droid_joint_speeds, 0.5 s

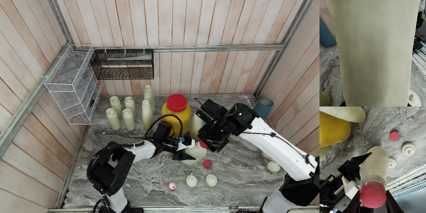R joints 50 97 110 -87 1 95, 225 -51 266, 18 19 -96, -69 -68 -27, 38. L joints -32 97 49 8 60 41, 244 -21 140, -14 -94 -32, -98 17 -9, 45. Camera -139 101 911, 66 4 -75, 3 -100 -3

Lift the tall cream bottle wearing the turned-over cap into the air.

[0.02, 0.00, 0.01, -0.03, 0.01, -0.06, 1.00, -0.01, -0.01, 0.01, -0.03, -0.01, 0.02, 1.00]
